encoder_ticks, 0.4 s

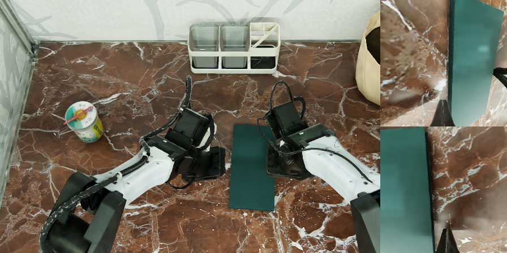R joints 25 121 84 -41 0 28, 390 -117 18, 17 9 -98, -5 -99 -10, 0. L joints -27 120 77 -22 20 -34, 380 27 25, 15 -50 -85, -4 -86 51, 0. Camera 0 -3 1043, 43 10 -90, 6 -100 -8
2338,3427,3000,1583,2047,2371,0,1735,3417,2929,1794,2273,1666,0

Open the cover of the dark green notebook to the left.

2393,3442,2996,1599,2055,2433,0,1729,3441,2932,1794,2264,1670,0
